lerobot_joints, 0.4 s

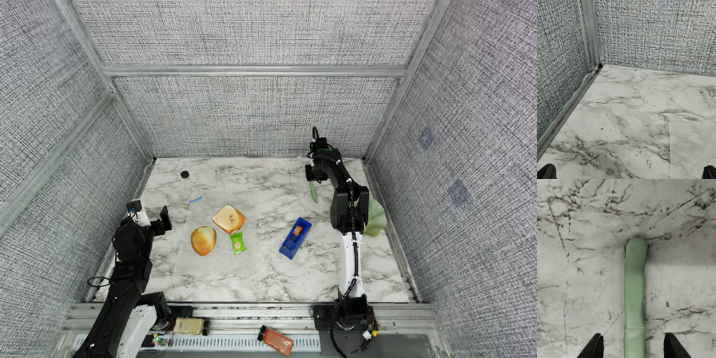R joints 5 138 125 -56 1 1, 554 -264 69, 35 2 -94, 5 -100 0, 39. L joints 9 40 17 11 -3 0, 296 362 191, 95 20 -22, 21 -98 0, 93. Camera -125 -50 885, 64 0 -77, 0 -100 0
{"right_j1.pos": 4.8, "right_j2.pos": 137.9, "right_j3.pos": 125.0, "right_j4.pos": -56.0, "right_j5.pos": 0.5, "right_j6.pos": 0.8, "right_grip.pos": 42, "left_j1.pos": 9.3, "left_j2.pos": 39.8, "left_j3.pos": 17.0, "left_j4.pos": 10.6, "left_j5.pos": -3.1, "left_j6.pos": -0.4, "left_grip.pos": 99}

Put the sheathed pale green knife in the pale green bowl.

{"right_j1.pos": 4.7, "right_j2.pos": 139.2, "right_j3.pos": 125.3, "right_j4.pos": -54.9, "right_j5.pos": 0.6, "right_j6.pos": 0.8, "right_grip.pos": 42, "left_j1.pos": 9.2, "left_j2.pos": 40.3, "left_j3.pos": 17.0, "left_j4.pos": 10.6, "left_j5.pos": -3.0, "left_j6.pos": -0.5, "left_grip.pos": 100}
